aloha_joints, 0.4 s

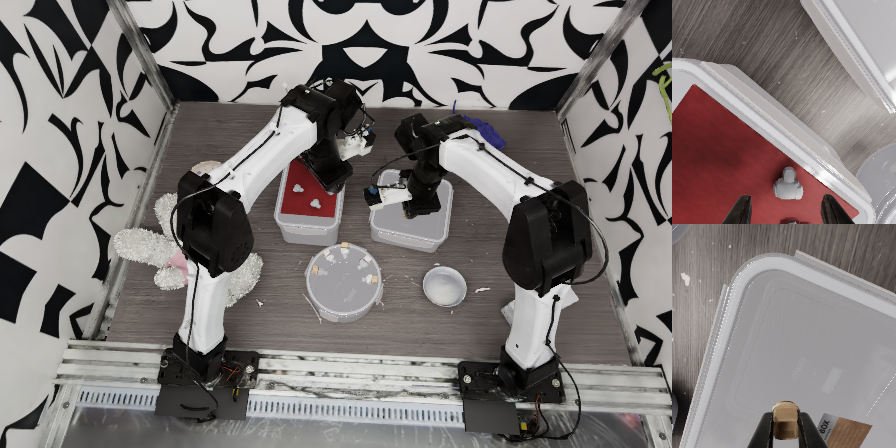R joints 28 117 99 -71 -6 -73, 339 -107 95, -3 10 -99, 98 19 -1, 12. L joints -31 122 119 -77 0 22, 377 70 148, 10 -10 -99, -79 -61 -1, 40. Camera -99 29 843, 47 3 -88, 5 -100 -1
[-0.533, 2.135, 2.079, -1.344, 0.008, 0.385, 0.44, 0.480, 2.035, 1.724, -1.243, -0.100, -1.276, 0.13]

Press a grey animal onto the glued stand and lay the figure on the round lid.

[-0.535, 2.180, 2.077, -1.342, 0.006, 0.382, 0.45, 0.469, 1.694, 1.378, -1.062, -0.103, -1.211, 0.00]
